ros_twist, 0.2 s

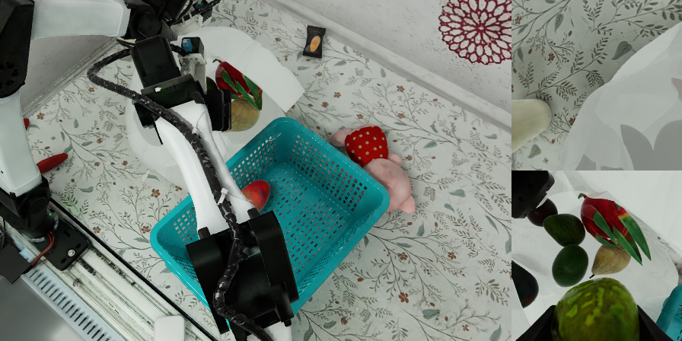R 331 162 143, 57 22 -79, 52 -84 14, 69. L 446 352 66, 46 19 -87, -12 -95 -27, 3. Camera 7 -204 795, 38 30 -88, 62 -79 0

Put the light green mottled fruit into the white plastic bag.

right_twist: {linear: {x: -0.006, y: 0.021, z: -0.221}, angular: {x: -0.31, y: 0.16, z: -0.02}}
right_gripper: {position: 0.048}
left_twist: {linear: {x: 0.000, y: 0.000, z: 0.000}, angular: {x: 0.00, y: 0.00, z: 0.00}}
left_gripper: {position: 0.000}
